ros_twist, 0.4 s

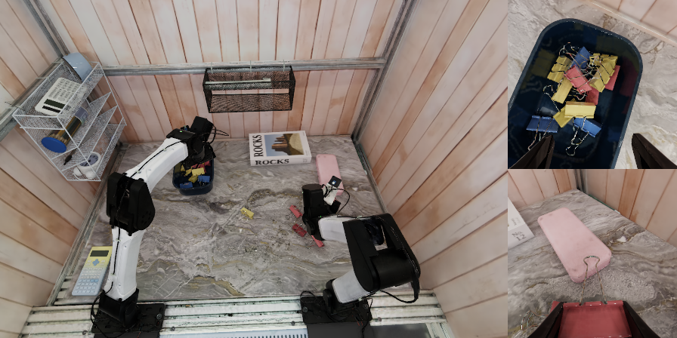R 348 -348 79, 70 -52 -49, -61 -79 -5, 50. L 520 135 128, 50 14 -85, 40 -91 9, 72. Camera -142 -72 857, 64 -1 -77, -4 -100 -2

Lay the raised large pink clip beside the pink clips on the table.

right_twist: {linear: {x: -0.003, y: -0.023, z: -0.008}, angular: {x: -0.12, y: -0.01, z: -0.04}}
right_gripper: {position: 0.042}
left_twist: {linear: {x: 0.006, y: 0.005, z: -0.005}, angular: {x: -0.06, y: 0.10, z: 0.13}}
left_gripper: {position: 0.072}
